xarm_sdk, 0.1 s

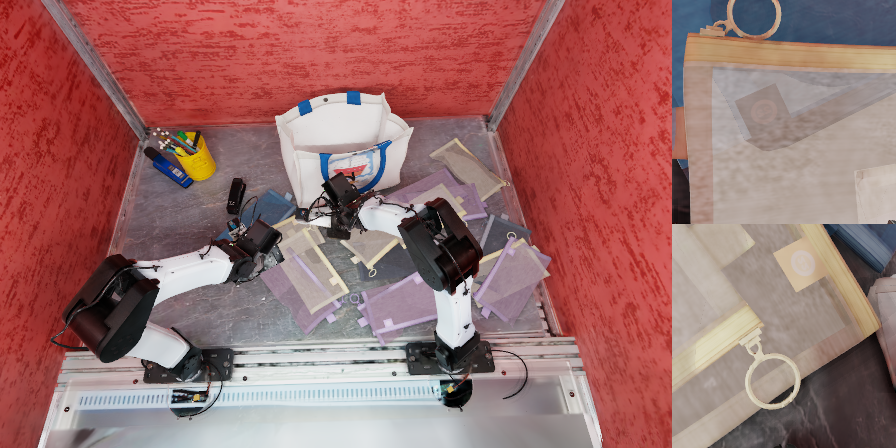R 362 -24 27, 29 39 -87, 96 -8 28, 1. L 260 161 27, 41 4 -91, 42 -89 15, 91. Camera -115 -40 934, 47 -1 -88, -3 -100 -1
right.set_servo_cartesian([361.6, -23.6, 27.5, 162.3, -23.5, 92.6])
right.set_gripper_position(13)
left.set_servo_cartesian([259.7, 160.9, 27.2, 170.5, -22.4, 29.0])
left.set_gripper_position(815)

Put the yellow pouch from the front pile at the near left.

right.set_servo_cartesian([352.4, -23.0, 11.7, 162.9, -23.6, 94.3])
right.set_gripper_position(9)
left.set_servo_cartesian([259.9, 162.5, 23.4, 171.9, -23.1, 28.5])
left.set_gripper_position(823)
